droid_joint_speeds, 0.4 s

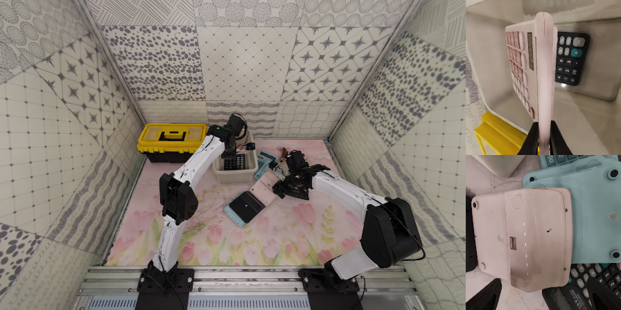R joints 19 95 66 -38 -2 -24, 355 -172 90, 35 17 -92, 67 -74 11, 91. L joints -30 129 133 -66 -15 62, 488 76 184, 51 -1 -86, -86 -3 -51, 13. Camera -44 60 799, 63 0 -77, 0 -100 0

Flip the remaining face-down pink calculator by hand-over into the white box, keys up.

[0.00, 0.08, -0.06, 0.13, -0.01, 0.00, 0.00, 0.01, -0.11, -0.57, 0.44, 0.00, 0.02, 1.00]
